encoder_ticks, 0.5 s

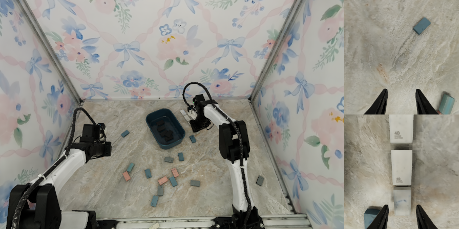R joints 13 138 115 -58 -2 -13, 488 -183 26, 14 8 -99, 45 -89 -1, 40. L joints -2 79 48 -29 -2 -2, 332 293 102, 50 0 -87, -1 -100 -1, 37. Camera -113 -22 907, 63 -2 -78, -2 -100 0
2201,3614,3354,1388,2021,1900,40,2021,2943,2594,1717,2026,2028,37

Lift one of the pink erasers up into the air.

2232,3477,3328,1303,2000,1786,46,2021,2943,2594,1717,2026,2028,37
